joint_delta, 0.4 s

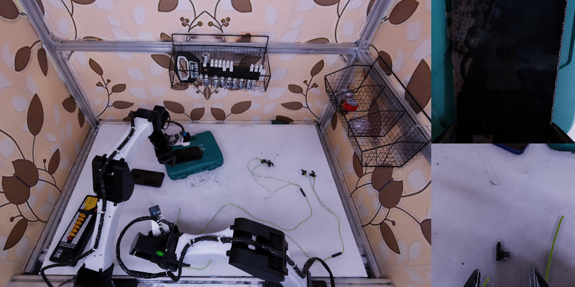R joints 80 119 76 -17 39 47, 186 139 48, 69 27 -68, 37 -93 1, 37. L joints -14 143 138 -82 13 55, 474 148 76, 2 -22 -98, -93 -35 6, 72. Camera -118 -47 890, 64 0 -77, 1 -100 0

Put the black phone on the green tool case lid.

R501501502499502501501 L500510501527490500460
